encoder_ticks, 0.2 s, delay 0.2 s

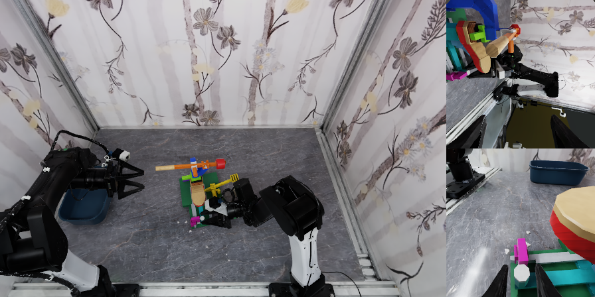R joints 30 115 39 38 -62 -37, 247 6 49, -11 95 -31, 99 13 3, 27. L joints 11 91 73 -88 77 13, 271 192 268, 11 -97 -23, 7 -22 97, 69. Camera -128 -65 903, 64 0 -77, 0 -100 0
2392,3351,2489,2476,1348,1629,27,2170,3078,2879,1050,2929,2197,69

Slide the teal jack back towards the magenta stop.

2390,3369,2499,2468,1342,1630,28,2170,3078,2879,1050,2929,2197,70
